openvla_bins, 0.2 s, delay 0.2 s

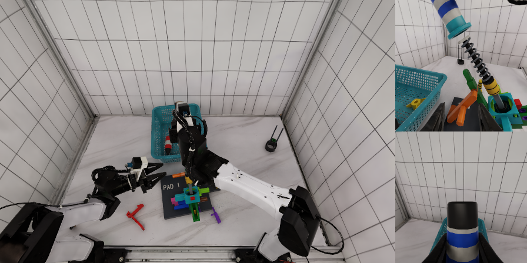R -57 -53 706, -21 -74 64, 98 -16 14, 34. L -138 147 776, 91 -31 29, 42 68 -60, 38. Camera 886, 0 -65 -76

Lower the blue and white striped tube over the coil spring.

128 128 128 128 128 128 61 128 128 128 128 128 128 102
